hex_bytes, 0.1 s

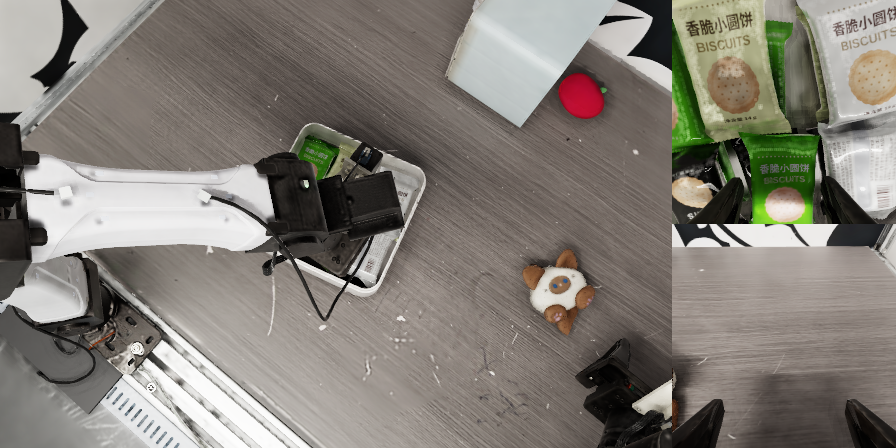R 391 710 -10, 58 49 65, 75 -2 -66, 85. L -10 720 168, 11 98 17, 83 0 -56, 55. Camera 763, 0 97 24, 100 0 0

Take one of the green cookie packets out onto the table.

80080080080080080000080080080080080080057D
